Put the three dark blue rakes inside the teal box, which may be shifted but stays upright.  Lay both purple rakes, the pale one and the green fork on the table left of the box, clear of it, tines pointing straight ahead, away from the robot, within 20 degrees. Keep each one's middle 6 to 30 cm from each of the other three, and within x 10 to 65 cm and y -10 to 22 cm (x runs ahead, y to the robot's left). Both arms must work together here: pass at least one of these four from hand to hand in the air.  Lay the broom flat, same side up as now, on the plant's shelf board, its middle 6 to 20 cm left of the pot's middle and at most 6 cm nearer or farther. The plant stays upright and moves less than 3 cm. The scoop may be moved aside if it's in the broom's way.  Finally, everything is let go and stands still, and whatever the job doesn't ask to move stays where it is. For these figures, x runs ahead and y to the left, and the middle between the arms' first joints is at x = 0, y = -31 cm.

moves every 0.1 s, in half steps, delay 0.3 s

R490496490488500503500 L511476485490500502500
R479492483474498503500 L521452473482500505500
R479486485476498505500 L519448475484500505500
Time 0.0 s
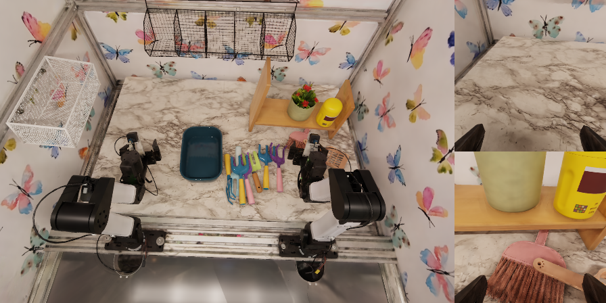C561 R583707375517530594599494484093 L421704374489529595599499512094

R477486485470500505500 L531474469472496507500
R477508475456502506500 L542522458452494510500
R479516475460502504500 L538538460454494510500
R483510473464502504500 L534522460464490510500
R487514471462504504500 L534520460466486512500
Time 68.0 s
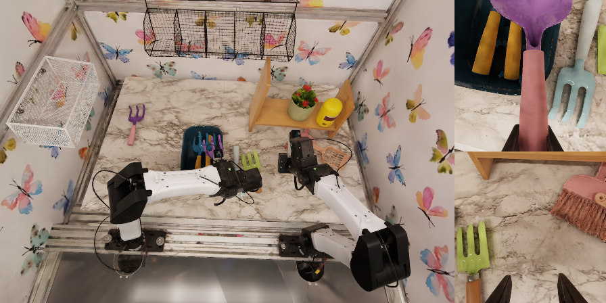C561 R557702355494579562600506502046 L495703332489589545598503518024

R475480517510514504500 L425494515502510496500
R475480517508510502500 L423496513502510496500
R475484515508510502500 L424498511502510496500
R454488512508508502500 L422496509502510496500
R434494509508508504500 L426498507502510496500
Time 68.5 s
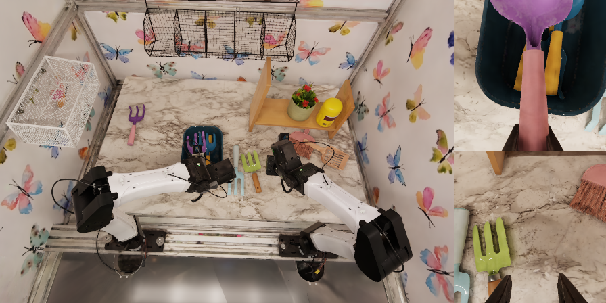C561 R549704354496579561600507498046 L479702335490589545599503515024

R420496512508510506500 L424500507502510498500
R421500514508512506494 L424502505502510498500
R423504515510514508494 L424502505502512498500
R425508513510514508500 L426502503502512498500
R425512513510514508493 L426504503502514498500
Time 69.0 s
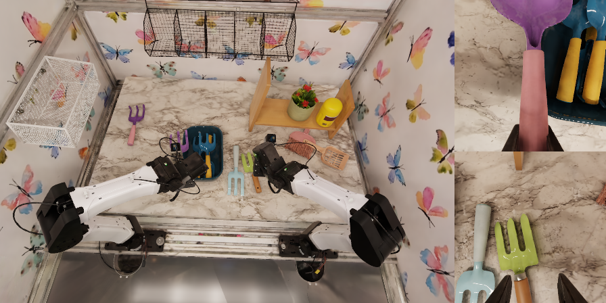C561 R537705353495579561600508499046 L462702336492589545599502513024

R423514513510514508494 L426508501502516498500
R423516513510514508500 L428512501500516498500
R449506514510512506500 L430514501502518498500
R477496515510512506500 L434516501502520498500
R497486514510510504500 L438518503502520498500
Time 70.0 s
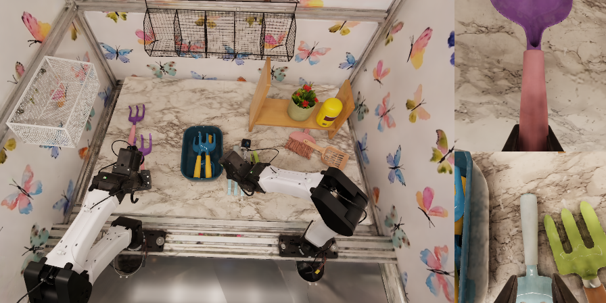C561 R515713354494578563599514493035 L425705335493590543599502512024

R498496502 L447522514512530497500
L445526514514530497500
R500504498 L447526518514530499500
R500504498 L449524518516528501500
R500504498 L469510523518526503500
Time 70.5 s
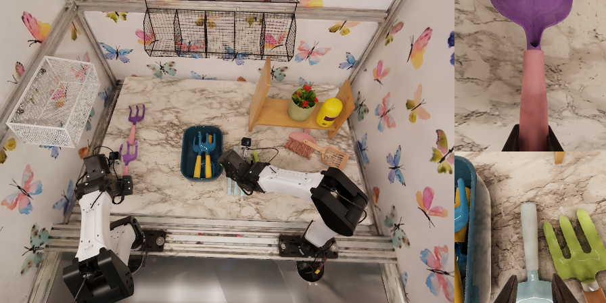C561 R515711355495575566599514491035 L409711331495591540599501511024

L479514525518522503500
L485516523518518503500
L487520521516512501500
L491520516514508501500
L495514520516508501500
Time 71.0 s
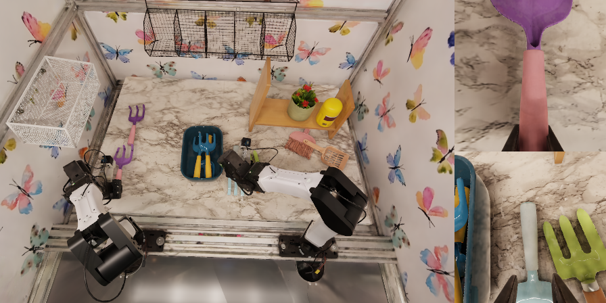C561 R515711355496575566599513491035 L399718331500592540600499502024

L497514520514506501500
L499514518514504501500
L499514516512504501500
L499514516512502499500
L499512516512502499500
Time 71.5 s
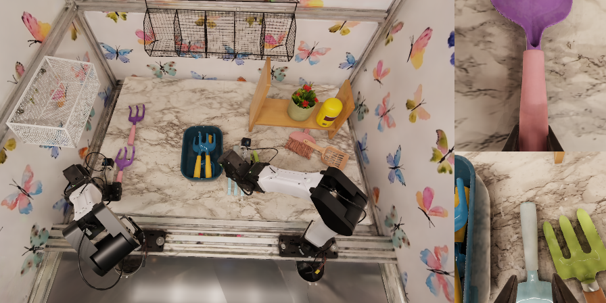C561 R515711355496575566599513491035 L398723331502592540600499498024

L503510512510502500520
L504506508508502498520
L504502508508502498514
L504500510508502498500
L502500510508502498500
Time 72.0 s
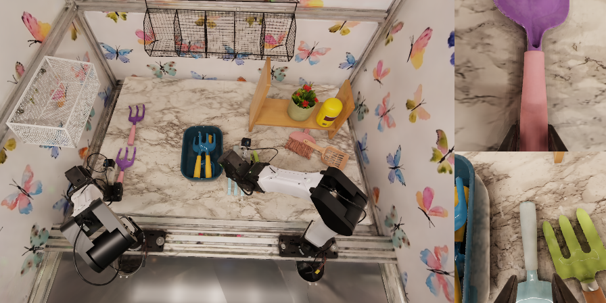C561 R515711355496575565599513491035 L397725332501591542600500498030

L504500508508502498500
L504500506508502498500
L504500504
L500498504
L500498504
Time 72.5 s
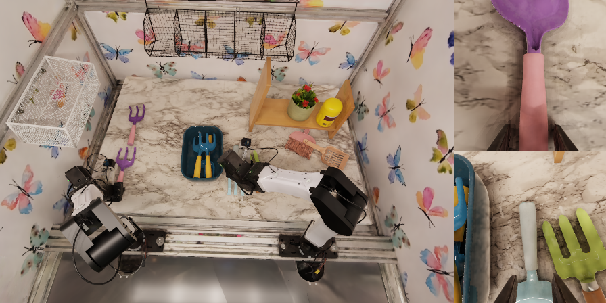C561 R515711355496576565599513491035 L398725332502590544600500497043

hold
hold
hold
hold
R495524512500494506500
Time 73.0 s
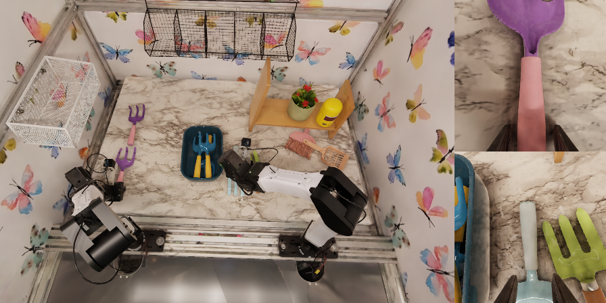C561 R515711355496576565599513491035 L398725333503589546600499497043

R489548525500490510500
R489566533500490510500
R493572532502492508500
R489552529504494508500
R489534525506496508500
R493518520506498508500
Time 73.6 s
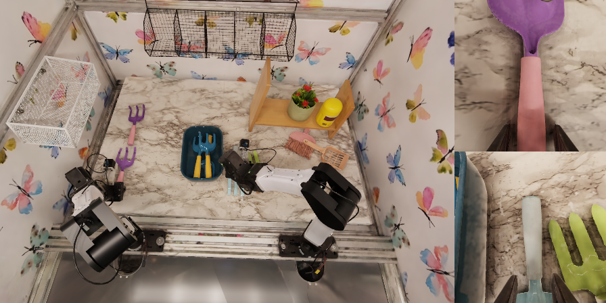C561 R514719357492577564599515494035 L398725333502589546600499497043

R499514514506498506500
R504510510
R508508506
R508506504502500500494
R510506502500500500494
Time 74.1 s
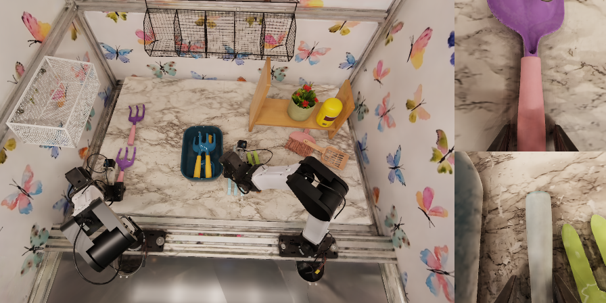C561 R511725360488576564598518496035 L398725333502589546600499497043

R510508502500500500488
R510508502500500500488
R508506502500500498488
R504504500500500498489
R504504500500500498494
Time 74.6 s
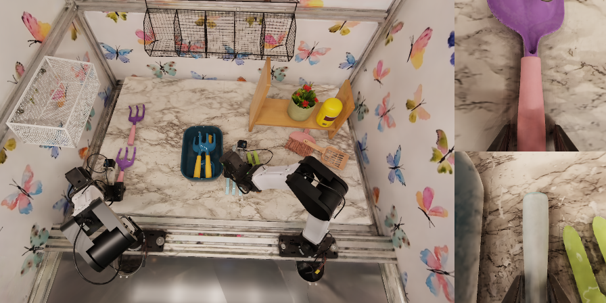C561 R511725361488575565598519497023 L398725333502589546600499497043

R504504500500500498494
R504486498500500498494
R504470498500502498504
R504430498
R504392500
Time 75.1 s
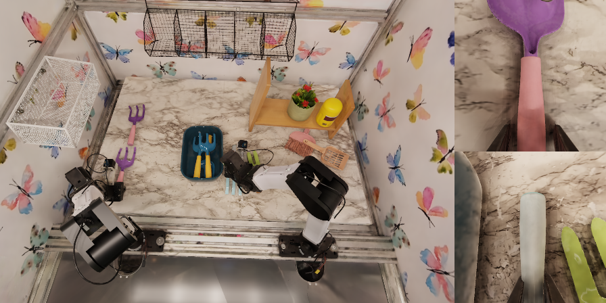C561 R511725361487575565598519497019 L398725333502589546600499497043

R498354504
R494336506506502504500
R500382500
R510436494
R514478489496502494500
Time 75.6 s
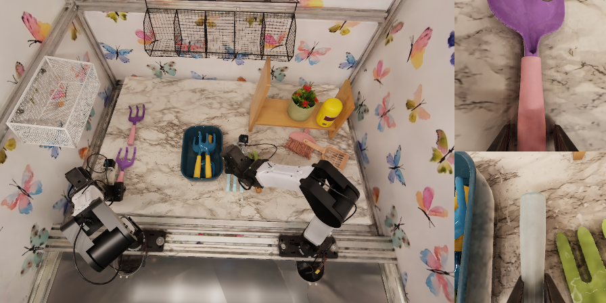C561 R512713361488576564598519497019 L398725333502589546600499497043

R512484493
R504478500
R498472502
R496470504506502504500
R496472506506502506500
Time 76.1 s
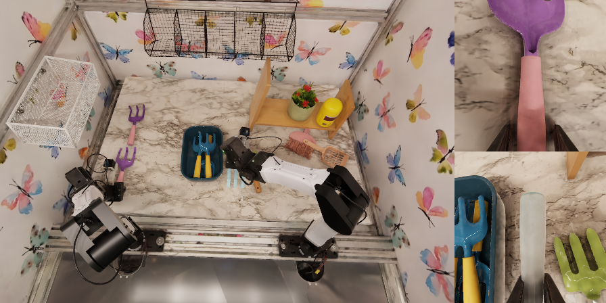C561 R513705361489577563599517497019 L398725333502589546600499497043

R498478506506502506500
R498486504504502504500
R498492504
R498496502
hold
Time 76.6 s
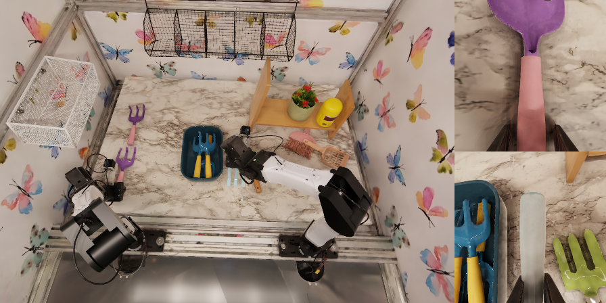C561 R513702361488576564598518497019 L398725333502589546600499497043

hold
hold
R498500498500488500500 L500480500
R500498496500476500500 L500462500
R500498494500464500500 L502440502
R500504490498458500500 L500426506502502500500
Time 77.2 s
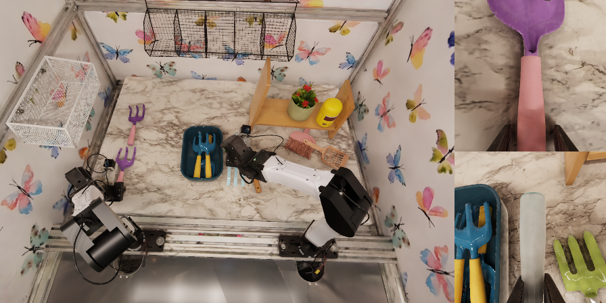C561 R512701361489575565598518496019 L398725333503589545600499497043

R495510486498454500500 L516434505502508496500
R491514484496450500500 L534450500502514492500
R489512482496448500500 L562460501505526486500
R487510485498450500500 L582458504509536484500
R485510485498458502500 L570460509511532485500
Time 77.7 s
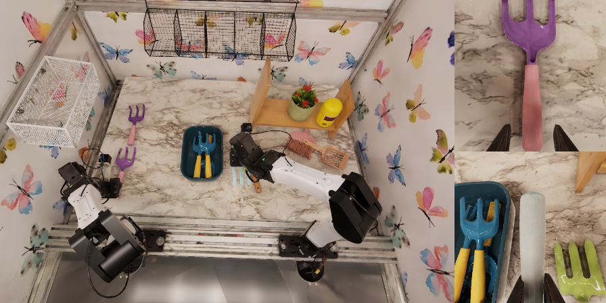C561 R514699361478574563597518513019 L398715333501588547600500496043

R485510483498458502500 L573456513513536485500
R487510483496458502500 L579454512515538483500
R491510484498464502500 L569456513515534485500
R491510482498460502500 L573454515517534485500
R491510478496456502500 L577454517517536483500
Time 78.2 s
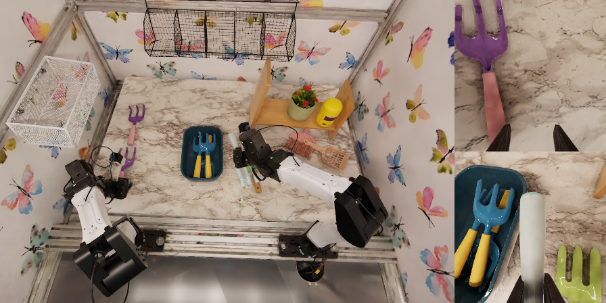C561 R513699360465575556592518534019 L411710333517586548597494478043

R491510480496462502500 L567458517515532485500
R491510476496460502500 L571458521515532483500
R489510474496456502500 L575458525517534481500
R491508476494462502500 L563462525515528483500
R491506476494460502500 L549462528515522485500
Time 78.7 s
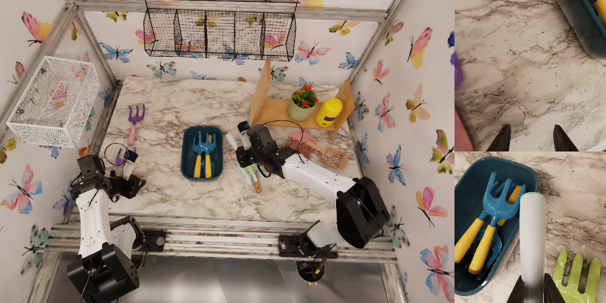C561 R514698361456575550585517549019 L424705334533581548589490456043

R489502476494456504500 L539466530515516487500
R487498479496452504500 L539468530516516489500
R487500479496448504500 L537470528516516489500
R485506475494446504500 L554468534517524485500
R487512473492446504500 L572466539519534481500
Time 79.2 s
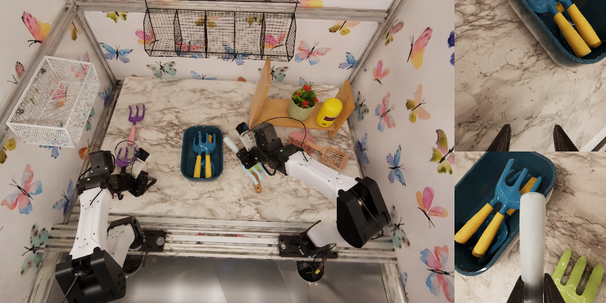C561 R514698359448575541575517564019 L435703335546577544579486441043

R487516473490456504500 L562468535517528483500
R489514470490456504500 L566464539519530481500
R487512471490454504500 L574458543523532481500
R489510474490462504500 L562458539521528483500
R489510472488460505500 L560456539521526483500
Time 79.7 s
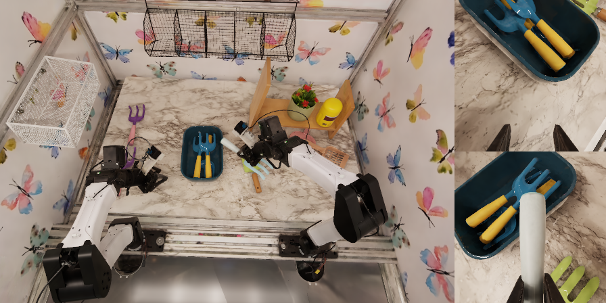C561 R514696359441575530560515578019 L444702338558572538568484428043

R491512468488456507500 L556458540519524483500
R493512468488450507500 L552460534519522483500
R494512466486448507500 L541462530517518485500
R492510462486448507500 L553462532519524483500
R492508460484446507500 L576458537521536479500
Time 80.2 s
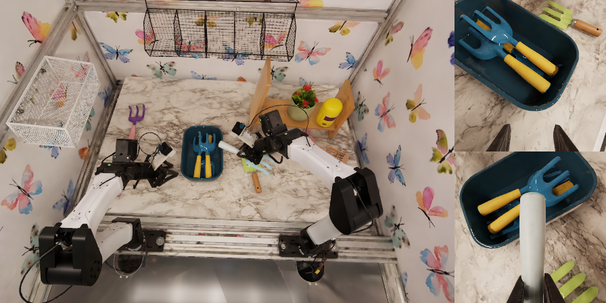C561 R514695358438576519544514588019 L454701341568566531554484417043

R494508458484448509500 L594456540523544477500
R496510458482448509500 L598452544527546475500
R496510458482460509500 L572454535525534479500
R494510460482472509500 L568456533525534479507
R494510462482484511500 L565458529523532479507
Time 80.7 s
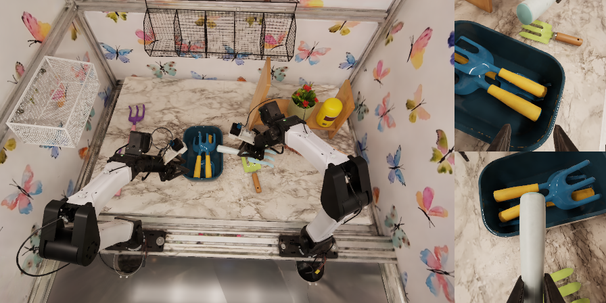C561 R514695357437578501518513598019 L467699345578559520536484408043

R492508466480490511500 L569462529521534479500
R491508472480492511500 L551468520517526483500
R493508472480494511500 L543468518517522483500
R493506478484494511500 L539468516515522485500
R493502484488496509500 L541470516515522485500
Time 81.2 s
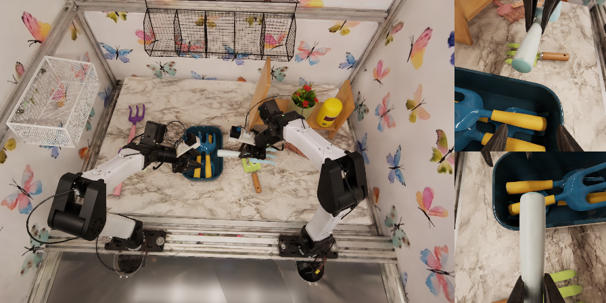C561 R515695356438578494506513599019 L478696350585552510518489402050

R493500488492498506500 L537474514513520487500
R496500492494500504500 L533478511511518487500
R498500496 L531478511509516488500
L531478513509516488500
R502504500 L529478513509516488500
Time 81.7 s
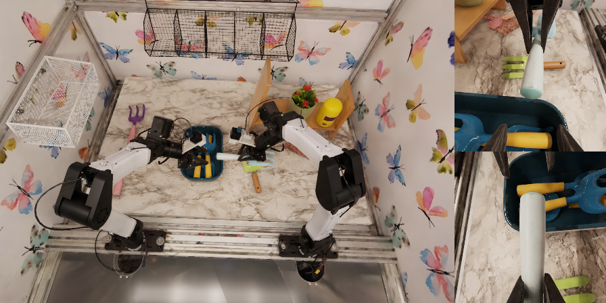C561 R514696353435575487503519598019 L484694352588548504508493401050

R502504500 L525478511510514490500
R502504500 L520480507510510490500
R502504500 L516482505508508492500
R502504500 L512482505506508492500
R502504500 L512484503504506492500
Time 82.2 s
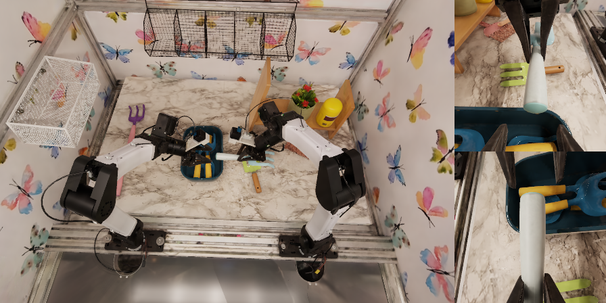C561 R513695353434574486502520598019 L487693353589545499501496400050

R502504500 L512484503504506492500
L510488504504506494500
L506490504504504496500
L504494504
hold
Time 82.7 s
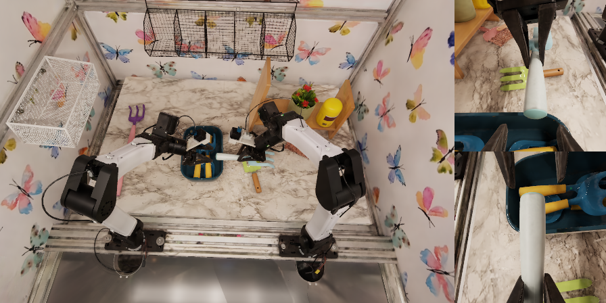C561 R513696352434574486502521598019 L488692353590543498499497400050

hold
hold
hold
L514508497
L528514495
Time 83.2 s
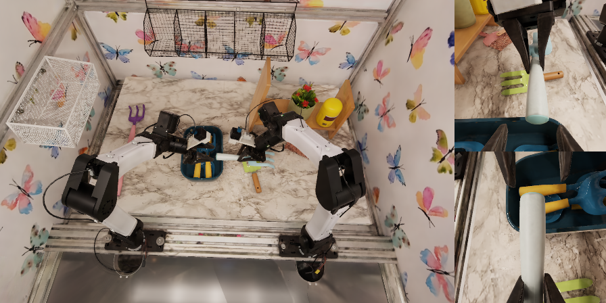C561 R513696352434574486503521598019 L489691354591542497498499400050

L534520494
L526526497496496502500
L516530501494492504500
L512528501494490506500
L510526502494492506500
L510526500496492506500
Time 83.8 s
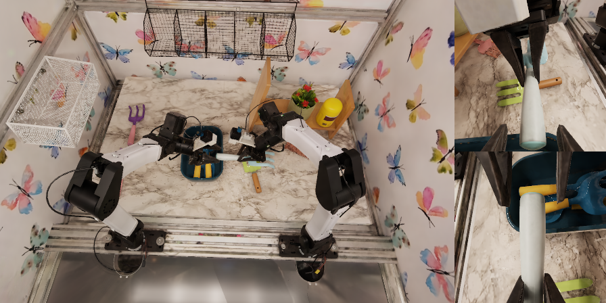C561 R513696352434574486503521598019 L495691352592540495494501400050

L506528502494492506500
L504528500494492506500
L504526502494492506500
L500524502496492506500
L498524500496492506500
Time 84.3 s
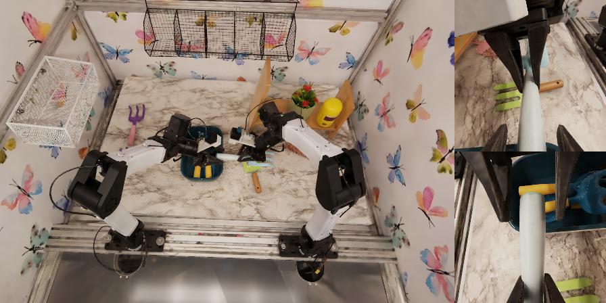C561 R514696352434574486503521598019 L498693352592540495494501400050

L494522500496492506493
L492522500494492506493
L492520500494492506486
L492520500494492506486
L494516500496494504486
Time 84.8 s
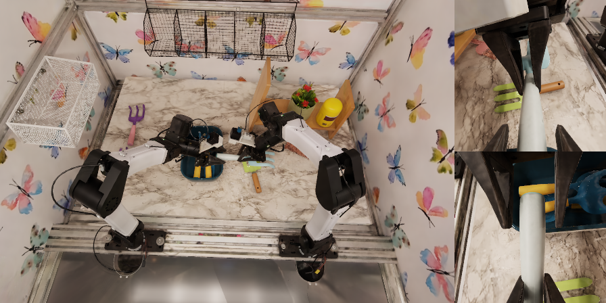C561 R514696352434574486503521598019 L500693352592540495494501400046

L496508502498496502486
L498504500498498502486
L498504498498500502486
L498504498498500502493
L498504498498500502493
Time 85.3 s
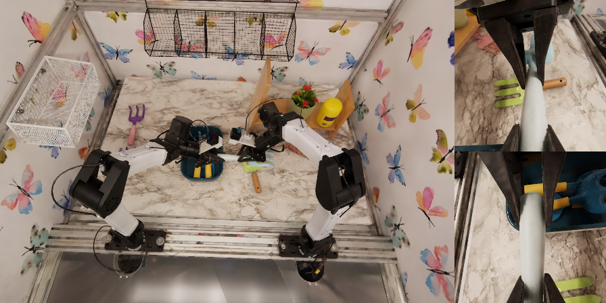C561 R514696352434574486503521598019 L499695352591541497497500400026

L498504498498500502493
L498504498
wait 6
R500498502502500500528
R500498500502500500528
R500498500502500500517
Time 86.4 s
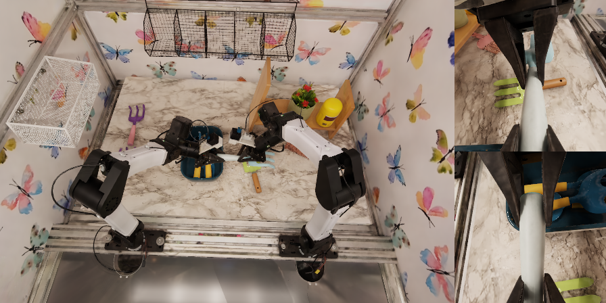C561 R514696352434574486503522598019 L499695352591542497497499400026

L504488506506502494490
L506486506508502494490
L506486506508502494490
R520478503 L506486506508502494490
R538456506 L504488504506502494490
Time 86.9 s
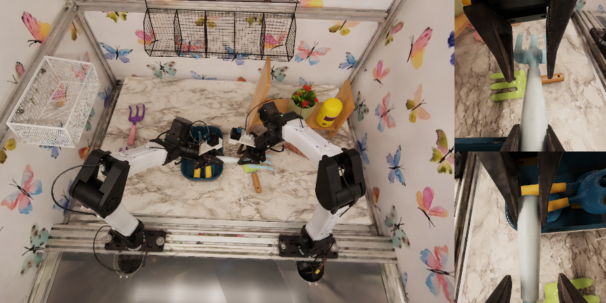C561 R514696352434574486503521598045 L498697351589545497499495400026

R558442509 L486492507504498496490
R567434511504500498500 L468494509502494496490
R570456501504502496500 L441498513500486498490
R570474493506504492500 L421494518500482498490
R566488491506504490500 L421484518502482498490
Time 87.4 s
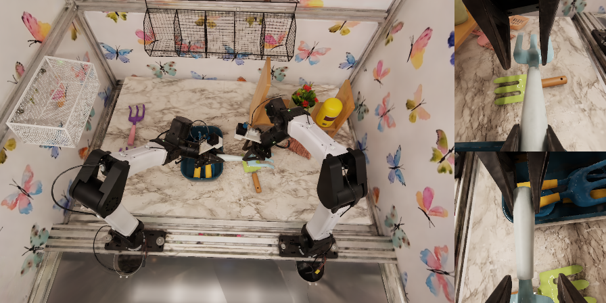C561 R520692356434574488506521598045 L498696353590543498499499400026

R572502493507508488500 L423480515502480498490
R582514494505510486500 L424488509500478498490
R586520496507512484500 L424496507498474498490
R588518502509512484500 L428496509496472498490
R586516504511512483500 L437494513498470498490
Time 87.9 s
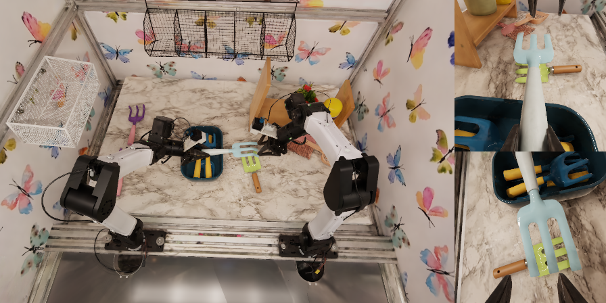C561 R533689358437577496513516598045 L483697358590543512513500401026

R584514508513512483500 L443490517500468498490
R587516510513512481500 L457492514500474500490
R587518510513512481500 L467492514500478500490
R585518510513510481500 L475494513500482502490
R585518512513512481500 L474496511500480502490
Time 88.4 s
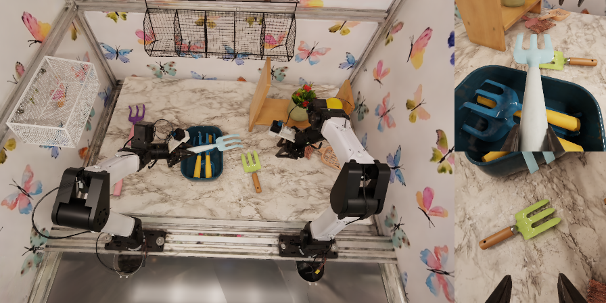C561 R550693359444582505526512596045 L471698360587542526529498404026

R587518514513512481500 L472496511500480502490
R585518516513512483500 L471494513500478502490
R585520520513512481500 L459494518500472502490
R583524524513512481500 L449496520500466500490
R579528528511512481500 L443498523500462500490
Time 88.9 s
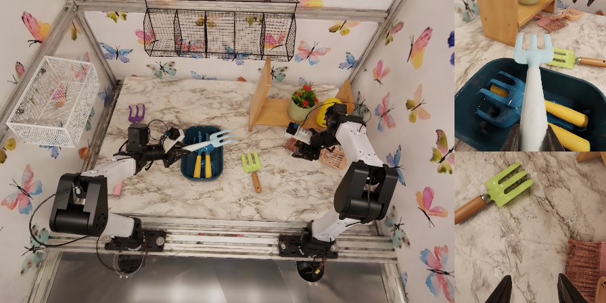C561 R569698362454587517539503592045 L466698362583542535540498408026

R580534534511512481500 L441496525500460502490
R578542541509514482500 L441492529500458502490
R576546543507514484500 L441490529500458502490
R576546545507514484500 L445492524500462502490
R578544549507516484500 L451494522500468500490
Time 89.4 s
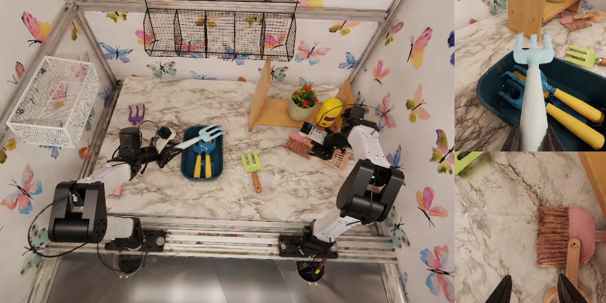C561 R583701366465589528548492587045 L458699364577543547554497416026

R578540551509516482500 L457494518500472500490
R556524542509512486500 L465494516502476500490
R535508532508508490500 L473492513502480502490
R519496521506504494500 L457498518502468502490
R513496515 L439504525502456502490
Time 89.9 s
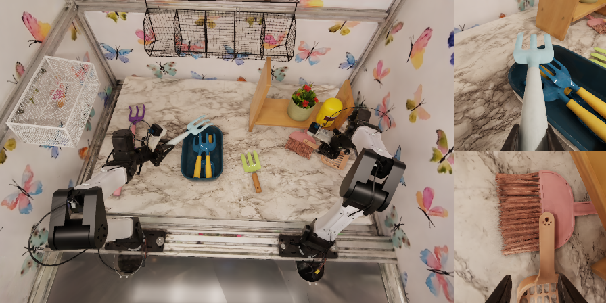C561 R598710373477591534556484582045 L449699368565544561569497428026

R511498514 L425516527502446502490
R511498512 L421522532504440502490
R508500510 L421526534504438502490
R504502506 L422532536506436502490
L420538538506436502490
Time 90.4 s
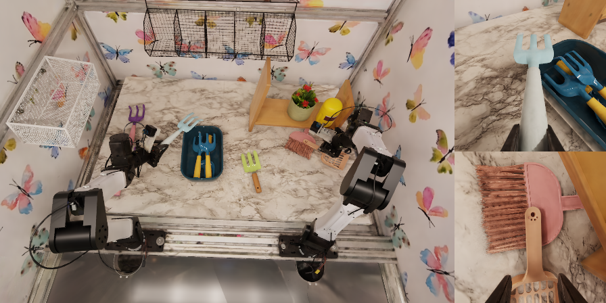C561 R600711376480591537557480580045 L442702370553546571581497442026

L422538536508436504490
L439514533510450504490
L447504530514456503490
L453498530516460503490
L455510524512460501490
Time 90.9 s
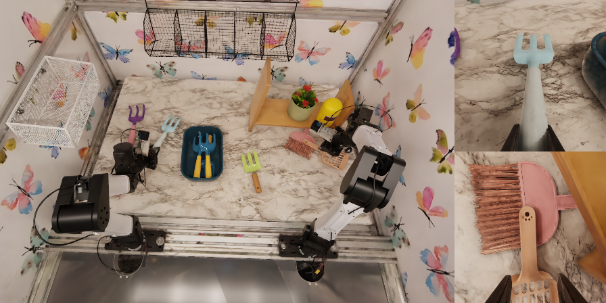C561 R601711377481591537557480580045 L430715373526551582596497471026

L461510518510466502490
L467502516512474501490
L475496513512480501490
L480498511510484500490
L484500509508486500490
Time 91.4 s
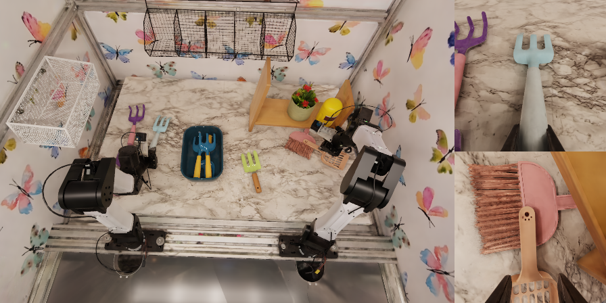C561 R601711377481591537557479580045 L425720376511550586599499488026

L486504507508488500490
L486508505506490502490
L488510501504490502490
L488506499502490502519
L488504497502490500519
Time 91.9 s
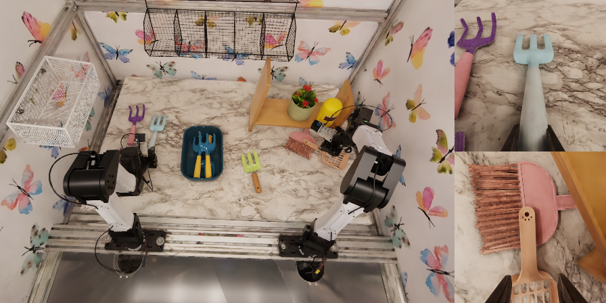C561 R601711377481591537557479580045 L423722377507547588600499493026

L488502499500490500514
L490502498500492500500
L490502498500492500500
L490502498500492500500
L492504498500492500500
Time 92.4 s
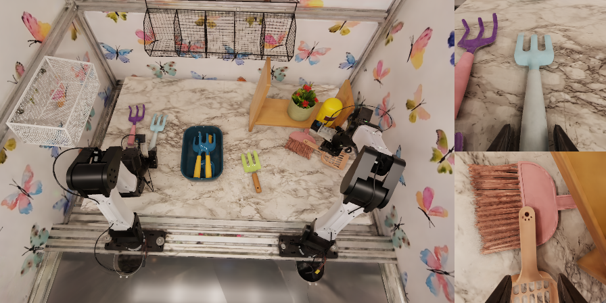C561 R601711377481591537557479580045 L423723377506546589600500493043

L494504496
L496502498
hold
hold
hold
